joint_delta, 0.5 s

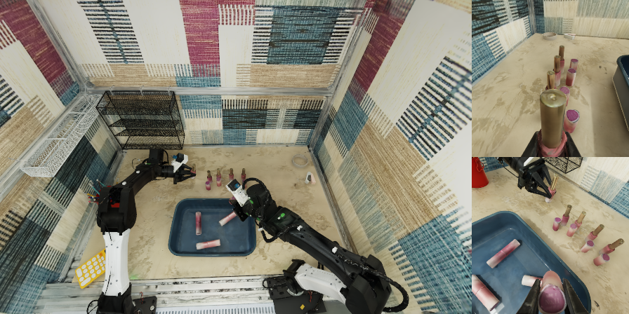R joints 35 59 43 -16 0 -7, 283 -111 202, 69 48 -54, 62 -78 10, 24. L joints -10 137 108 -25 65 53, 506 61 109, 8 -94 -34, -100 -8 -1, 24. Camera -116 -48 911, 65 -10 -75, -14 -99 2

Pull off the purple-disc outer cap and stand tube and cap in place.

R498607604403596634476 L483618501715587399476
